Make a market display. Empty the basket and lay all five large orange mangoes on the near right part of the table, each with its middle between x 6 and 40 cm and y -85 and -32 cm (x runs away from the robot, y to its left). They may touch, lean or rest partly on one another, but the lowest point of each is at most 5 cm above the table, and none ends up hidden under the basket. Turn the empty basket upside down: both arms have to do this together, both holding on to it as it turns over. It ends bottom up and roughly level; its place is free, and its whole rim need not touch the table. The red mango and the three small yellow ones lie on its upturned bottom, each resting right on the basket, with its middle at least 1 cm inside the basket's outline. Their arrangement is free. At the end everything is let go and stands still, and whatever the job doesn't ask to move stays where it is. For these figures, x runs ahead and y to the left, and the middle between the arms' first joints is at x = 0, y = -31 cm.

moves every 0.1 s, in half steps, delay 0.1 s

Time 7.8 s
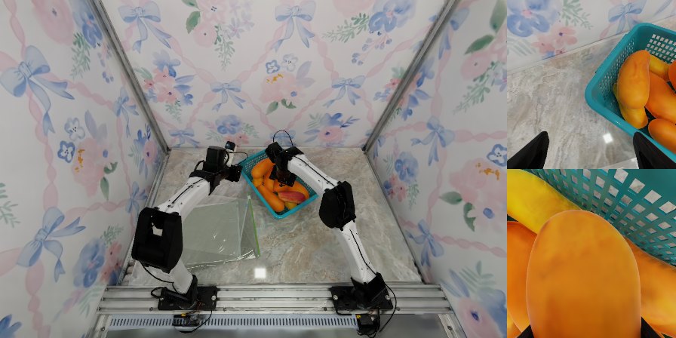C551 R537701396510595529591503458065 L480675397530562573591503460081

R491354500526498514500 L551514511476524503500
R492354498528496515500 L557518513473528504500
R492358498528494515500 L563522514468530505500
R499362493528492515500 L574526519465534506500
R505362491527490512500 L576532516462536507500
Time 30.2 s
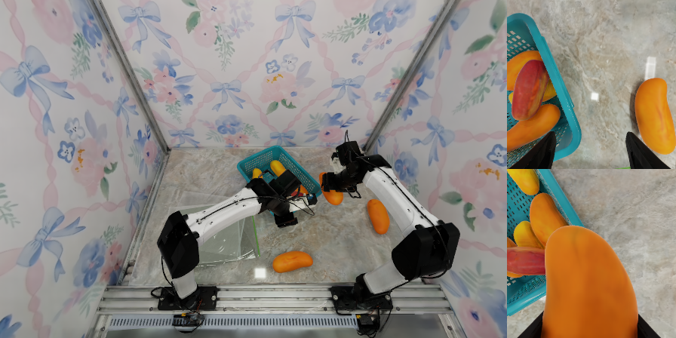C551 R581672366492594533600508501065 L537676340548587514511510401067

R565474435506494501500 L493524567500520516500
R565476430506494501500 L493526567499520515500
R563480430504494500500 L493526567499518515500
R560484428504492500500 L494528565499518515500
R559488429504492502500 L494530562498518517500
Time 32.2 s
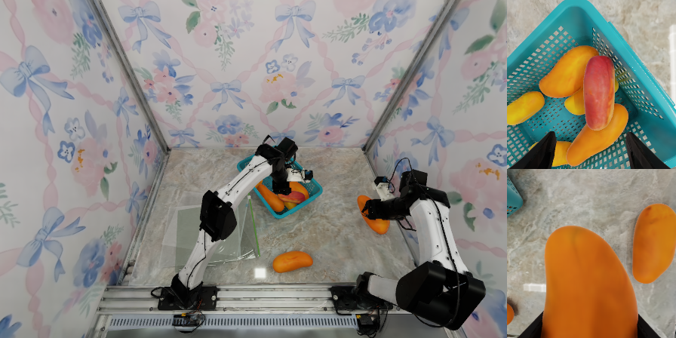C551 R614678341491594533600509502065 L536680372537592512491517402067

R491482491509498500500 L503494499
R490482493506498501500 L502490501
R491484491506498501500 L502488501
R490484493506498501500 L502488501
R491486491 L502486501
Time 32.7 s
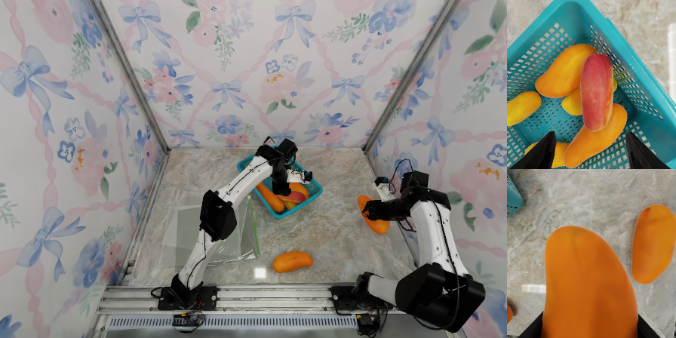C551 R613677341491593535600509503065 L536681372537592511491516402067

R493492492 L502484501
R497500494 L500486500
R497504496 L500486500
R499504497 L500490500
L500496500
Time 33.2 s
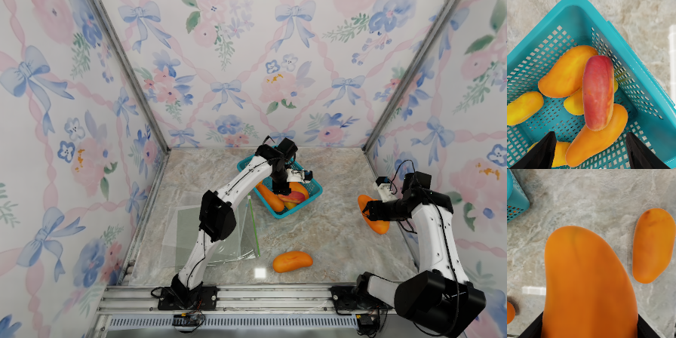C551 R613675340491592537600509504065 L536679372538592513491517402067

hold
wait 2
R512520491 L507526499495500504500
R526538482 L517550498493498508500
R525562484 L525574500492496511500
R518570496 L531600501491496513500
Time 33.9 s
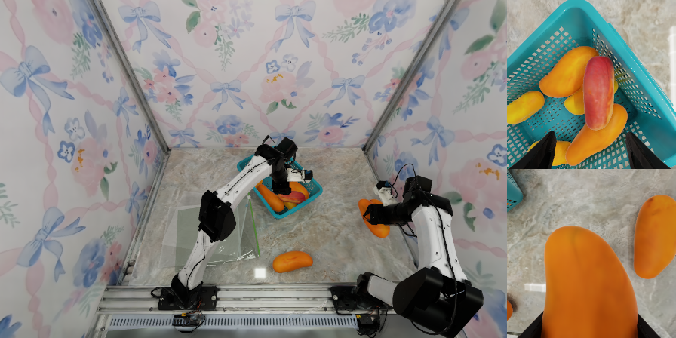C551 R615682336489594532599511500065 L537680372538592512492516402067

R510560507509496496500 L530608503490496515500
R509560516512496495500 L526610507492496514500
R513560523513498493500 L523608512494496511500
R513558523513500493500 L519598515497496510500
R513558523513500493500 L515588510496498507500
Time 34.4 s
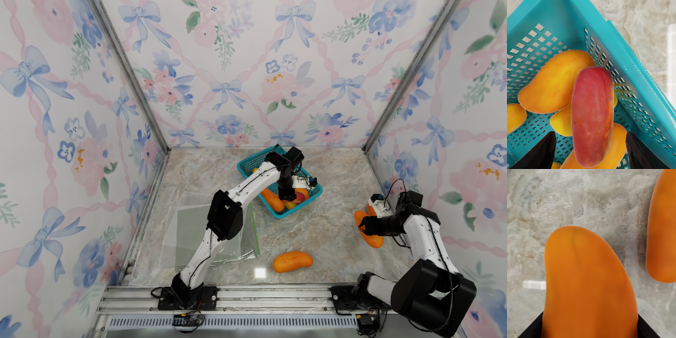C551 R615697334488594531599512502065 L542692372534593510493513401067

R514560525513500493500 L511582508495498509500
R513558523510500494500 L507570504495500509500
R513554523510500494500 L505562503495500509500
R514538525510500494500 L502552501498500508500
R514526525510500494500 L500544500498500508500
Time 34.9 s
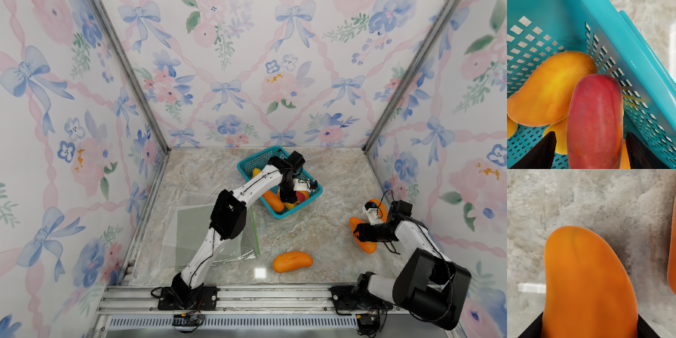C551 R615710334488594532599512502065 L544698373534594509494512401067

R513512523510500494500 L500542500498500508495
R510504519509500496500 L496540498496500507495
R509500514506500497500 L496540498496500507491
R507500513505500498500 L495538497496500507491
R504500509504500497527 L496534495496500507491
